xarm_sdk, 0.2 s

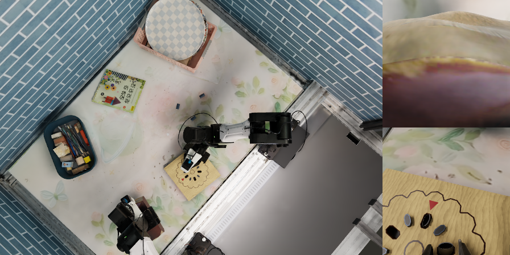R 230 18 38, -5 84 -55, 100 5 -2, 24. L 238 280 98, -1 1 -100, -33 -94 0, 74. Camera 239 -26 1283, 6 -7 -100, -80 -60 0
right.set_servo_cartesian([230.5, 18.3, 38.1, -177.8, -56.8, 90.9])
right.set_gripper_position(213)
left.set_servo_cartesian([238.0, 280.4, 98.5, -179.8, 0.8, -19.6])
left.set_gripper_position(675)

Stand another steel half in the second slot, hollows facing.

right.set_servo_cartesian([229.1, 7.0, 49.0, -179.6, -57.5, 90.9])
right.set_gripper_position(211)
left.set_servo_cartesian([237.9, 280.4, 98.6, -179.8, 0.8, -19.5])
left.set_gripper_position(308)
